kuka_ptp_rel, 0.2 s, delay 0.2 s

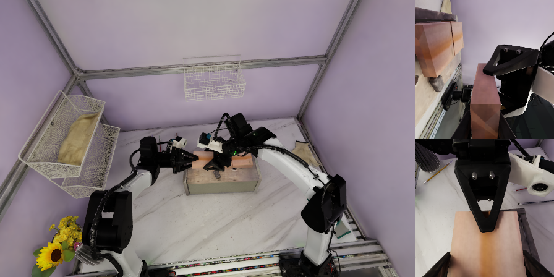R joints 30 110 106 -50 -38 -40, 359 37 246, 8 76 -64, 99 -11 -1, 72. L joints -9 105 63 25 85 -75, 364 82 237, -7 -100 -3, 2 -3 100, 21. Camera -50 55 882, 63 -4 -78, -8 -100 -2

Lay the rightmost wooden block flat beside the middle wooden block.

R: PTP_REL {A1 0.03, A2 -0.16, A3 -0.01, A4 0.08, A5 0.24, A6 0.39}
R: GRIP(31.1)
L: PTP_REL {A1 -0.12, A2 0.09, A3 -0.10, A4 0.68, A5 -0.07, A6 -0.99}
L: GRIP(59.4)
